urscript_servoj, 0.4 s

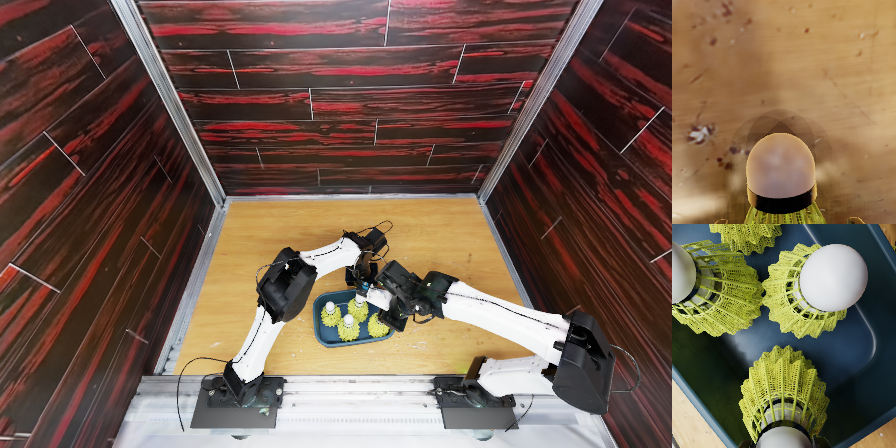R joints 50 76 54 -48 -4 -12, 171 -72 126, 15 31 -94, 90 -44 0, 25. L joints -46 129 100 -53 6 -42, 315 -34 29, 2 -16 -99, -8 -98 16, 48. Camera -118 45 884, 63 2 -77, 0 -100 -2
servoj([0.8805, 1.3301, 0.9467, -0.8396, -0.0762, -0.2111]) # right
rq_move(184) # right
servoj([-0.7964, 2.2558, 1.7412, -0.9166, 0.1007, -0.7247]) # left
rq_move(116) # left

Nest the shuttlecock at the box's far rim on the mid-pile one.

servoj([0.8758, 1.3296, 0.9427, -0.8383, -0.0812, -0.2060]) # right
rq_move(191) # right
servoj([-0.7949, 2.2586, 1.7323, -0.9180, 0.0960, -0.7254]) # left
rq_move(134) # left
